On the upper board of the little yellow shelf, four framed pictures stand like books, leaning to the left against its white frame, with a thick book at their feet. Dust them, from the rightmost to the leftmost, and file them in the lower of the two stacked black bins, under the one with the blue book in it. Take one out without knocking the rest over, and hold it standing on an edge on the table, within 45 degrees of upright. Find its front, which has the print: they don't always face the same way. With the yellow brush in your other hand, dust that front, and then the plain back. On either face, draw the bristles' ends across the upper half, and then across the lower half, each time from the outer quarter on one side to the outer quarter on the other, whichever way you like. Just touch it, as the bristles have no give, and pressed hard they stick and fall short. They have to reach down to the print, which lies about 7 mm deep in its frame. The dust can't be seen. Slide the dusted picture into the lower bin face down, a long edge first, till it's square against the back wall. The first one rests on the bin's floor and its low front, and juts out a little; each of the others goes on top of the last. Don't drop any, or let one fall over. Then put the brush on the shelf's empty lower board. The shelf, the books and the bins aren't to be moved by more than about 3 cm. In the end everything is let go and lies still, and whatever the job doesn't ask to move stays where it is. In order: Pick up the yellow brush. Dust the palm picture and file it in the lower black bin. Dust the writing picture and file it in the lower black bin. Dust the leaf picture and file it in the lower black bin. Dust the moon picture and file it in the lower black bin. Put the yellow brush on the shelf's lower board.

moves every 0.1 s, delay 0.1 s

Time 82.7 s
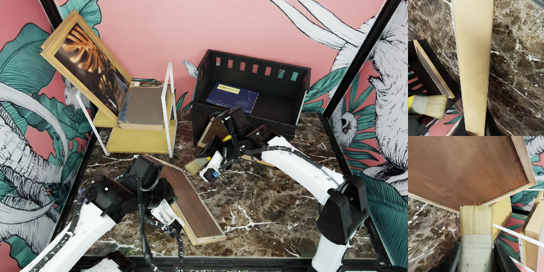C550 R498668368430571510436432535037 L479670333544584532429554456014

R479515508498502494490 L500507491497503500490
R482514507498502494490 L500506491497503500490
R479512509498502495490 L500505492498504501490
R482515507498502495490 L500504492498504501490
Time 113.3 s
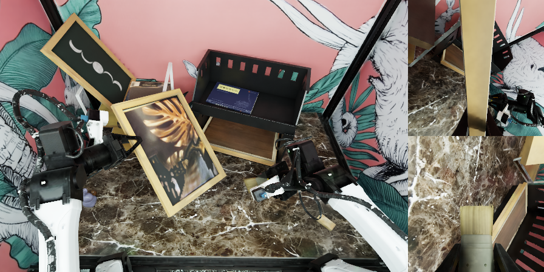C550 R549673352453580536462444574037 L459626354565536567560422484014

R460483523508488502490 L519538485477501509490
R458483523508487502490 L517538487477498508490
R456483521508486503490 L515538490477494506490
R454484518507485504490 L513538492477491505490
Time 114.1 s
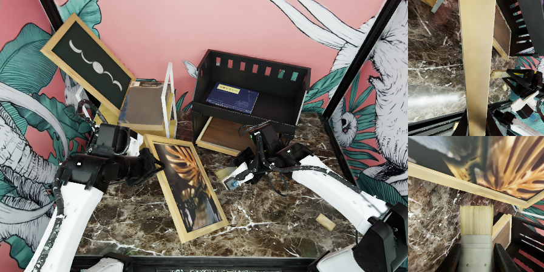C550 R524674363445580526445442560037 L471651349552574542574436520014

R449488509505483505490 L503539494483488502490
R449489508504484505490 L500531492488492500490
R449489508504484505490 L499521494494495498490
R450490507503485505490 L502514497498497497490
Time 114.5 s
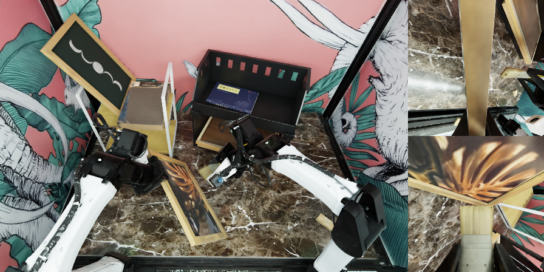C550 R510674366441578519438441551037 L471664347543584532575447539014

R452492506503486504490 L503509498499498496490
R455493504502488504490 L503507497499499496490
R467493501501491503490 L503503496500500496490
R472492501501492503490 L502505494498500497490
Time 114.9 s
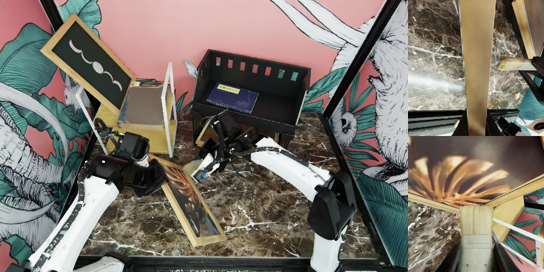C550 R495675370437577514434438542037 L471668347542585531574448542014

R476491502501493503490 L501506493497500498490
R475491503501494503490 L500507492496500498490
R479493500500494502490 L500507492496500499490
R482494499500495502490 L500509491495500499490
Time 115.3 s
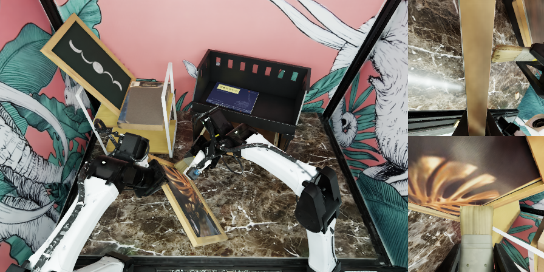C550 R489674373436576512433437539037 L471668347542585532574448542014

R485493499500496502490 L500509490495501499490
R486492499500497502490 L498510490495500499490
R486492500500497502490 L498511490494500499490
R487493500500497502490 L499511489494501500490
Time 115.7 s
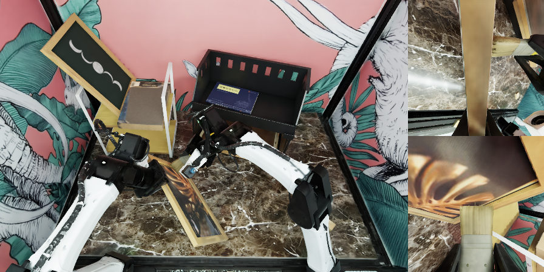C550 R485674374436576511432437538037 L471669347542585531574448543014

R487494500500497502490 L498511489494501500490
R489494499499497501490 L498511489494501500490
R490494497499497501490 L498511489494501500490
R492493496500497502490 L498511489494501500490
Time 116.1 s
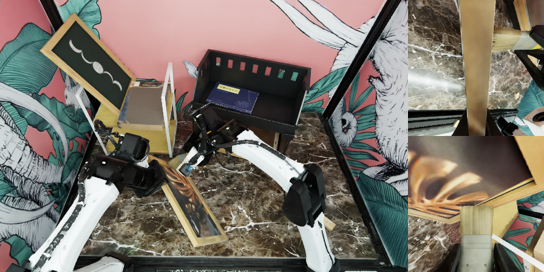C550 R483674376436576511432437538037 L471669347542585531573448543014

R494494494500498502490 L498511489494501500490
R495494494500498502490 L499510489495501501490
R495494494500498502490 L499507491496501501490
R495494494500498502490 L498505493497501501490
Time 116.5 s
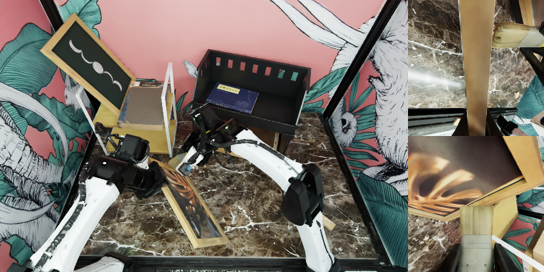C550 R483674376436576510432437538037 L471670346543585529573448545014

R495494495 L497504494497501502490
R497494497 L498504494497501502490
R498495499 L498504494498501502490
R499495500 L498504494498501502490
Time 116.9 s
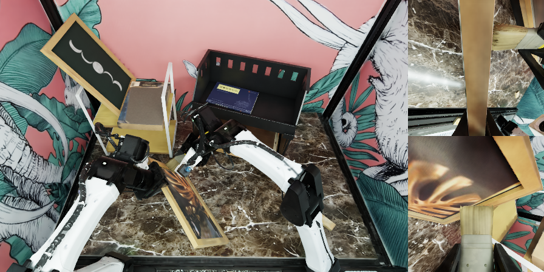C550 R482674374435576509432437537037 L471670346543585529573448545014

R500495501 L497504494497501501490
R500495501 L498504495
R500496501 L498504496
R500496501 L499503498
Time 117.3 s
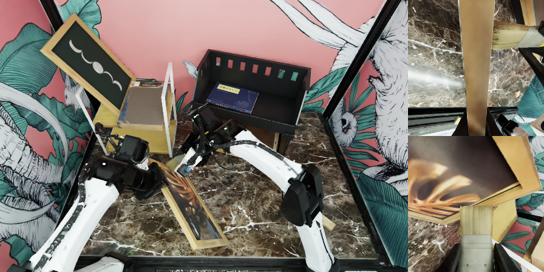C550 R482674374435576509432437537037 L471671345544585528573448544014

R500496501 L499503498
R500496501 L499503498
R500496501 L499503498
R500496501 L499503498
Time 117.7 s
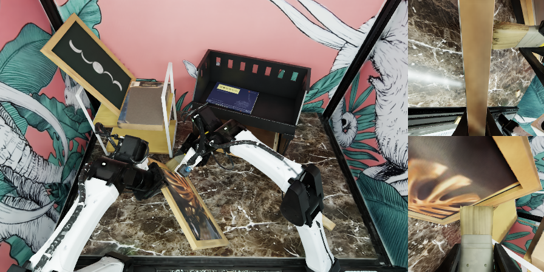C550 R482674374435576509432437537037 L471671345544585528573448544014

R500496501 L499503498
R500497501 L500502498
R500498501 L499502499
L499502499
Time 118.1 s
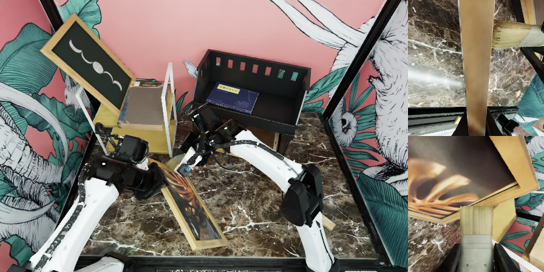C550 R481673374435575509432437537037 L471671345544585528573448544014

L499502499
L500502498
L499501498
L499501499
L499501499
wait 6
R497503497501500499490 L500502500
R493508493502501497490 L500503500
R491508485502501497490 L500502500
R491508478501501497490
R501507469500501497490
R511504467500502497490
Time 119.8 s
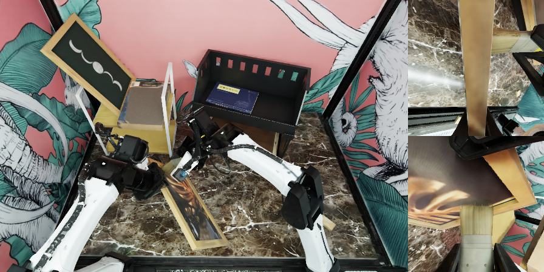C550 R478674369435575509432436536037 L471671345544586528573448544014

R520506465501502498490
R522508463
R522512465
R521513467
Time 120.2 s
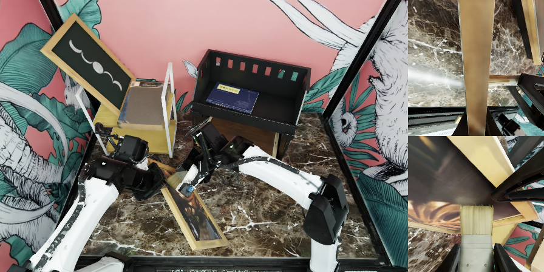C550 R485673356435576509431437536037 L471671345544586528573448544014

R520512467
R520513467501502498490
R521513465500502498490
R522514465500502497490
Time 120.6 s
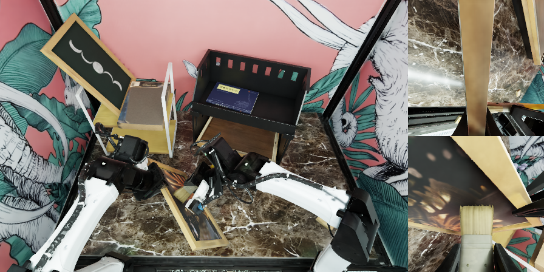C550 R492673344434575510432436536037 L471671345544586528573448544014

R523516465500502497490
R524518465500502497490
R525519465500502496490
R524519466499502496490
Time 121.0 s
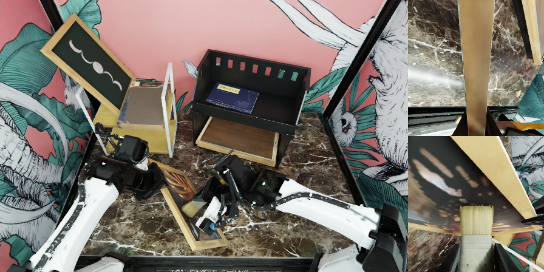C550 R500673332434574510433435535037 L470671345543586528573449544014

R523519467499502496490
R524520468499502496490
R521517478499502495490
R518513487499502495490
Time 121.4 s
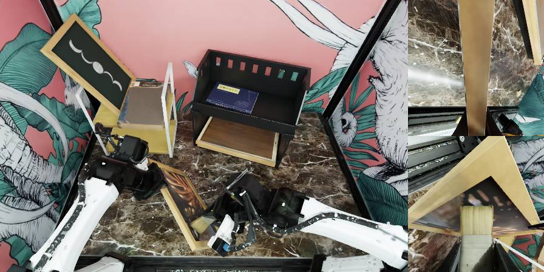C550 R507674320432573510433434534037 L470671345543586527574449544014

R518508508499503494490
R520507522499503493490
R515513535499502492490
R505514540499499494490
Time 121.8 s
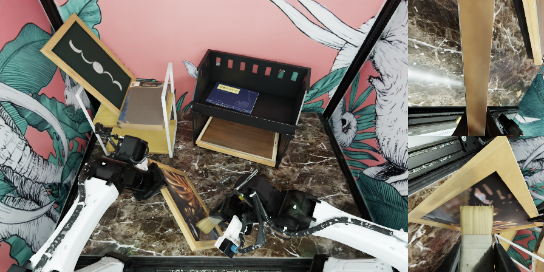C550 R512672323433573513435434537037 L470671345543586527574449544014

R495519539499496495490
R491525537498495495490
R488524537499495496490
R484520539500495498490
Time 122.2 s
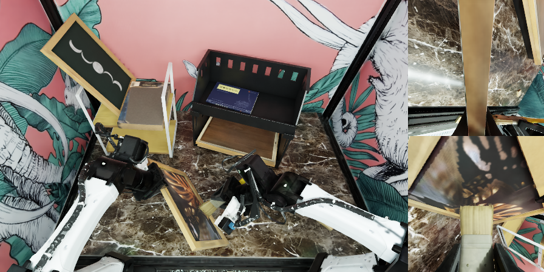C550 R512675336436576513433437539037 L470671345543586527574449544014

R482520540500495499490
R482521541500496499490
R483523540500496499490
R483524539500496499490
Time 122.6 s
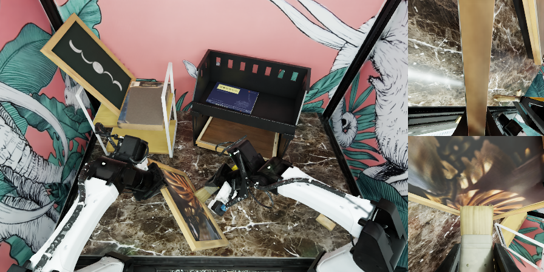C550 R508678350436576513433437538037 L470671345543586527574449544014

R483525540500497499490
R483526539499497499490
R483528539499497498490
R483529539498497498490
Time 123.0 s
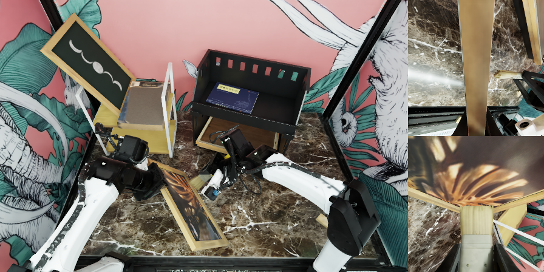C550 R502682363435575513433436537037 L470671345543586527574449544014

R484530538498497498490
R482533534498497498490
R481536531497497497490
R478535518497497497490
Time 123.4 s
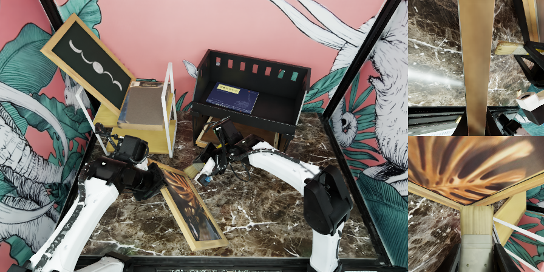C550 R496686376435574514433435536037 L470671345543586527574449544014

R478533506497498497490
R485528489496498497490
R487522479497499497490
R497519469497499497490
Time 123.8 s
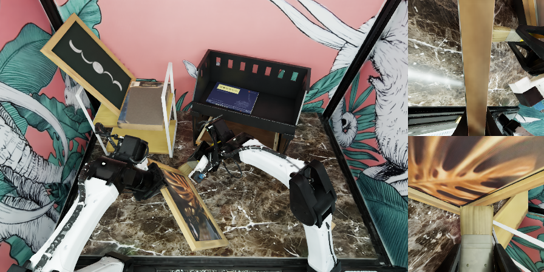C550 R491690379434574513433434535037 L470671345543586527574449544014

R510519462497500496490
R521514460498501497490
R524508461 L501501502
R523511462 L501501502
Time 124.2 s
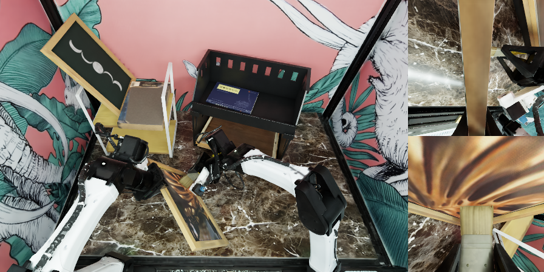C550 R493693367435575510432437536037 L470671345543586527574449544014

R523514463
R523515464500501497490 L501501502
R523514464500501497490
R524514464500502497490
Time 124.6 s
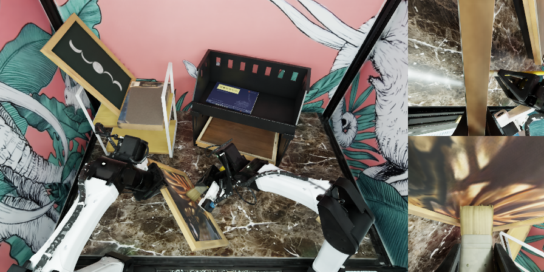C550 R501694355434575510432436536037 L470671345543586527574449544014

R525515462500502497490 L501501502
R525517462500502497490 L501501502
R526517462499501496490
R526518462499501496490 L501501502
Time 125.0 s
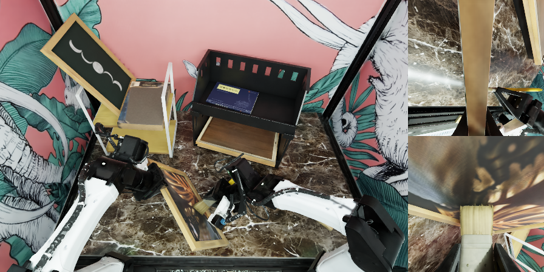C550 R508693342434574511433435535037 L470671345543586527574449544014

R527520462498501496490 L501501502
R528521463498502495490 L501501502
R527521463497501495490 L501501502
R524517473498502494490 L501501502
